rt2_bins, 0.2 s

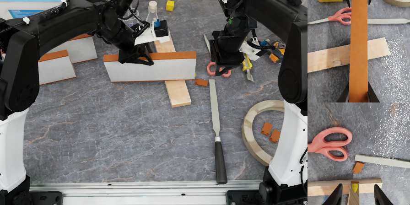R 376 -210 85, -3 14 -99, -99 -11 1, 47. L 380 -12 111, -1 -63 -78, -100 3 -1, 22. Camera -119 -8 727, 50 -2 -87, -1 -100 2

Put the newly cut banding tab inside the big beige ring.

0 125 137 108 128 129 114 131 128 128 128 128 127 128 255
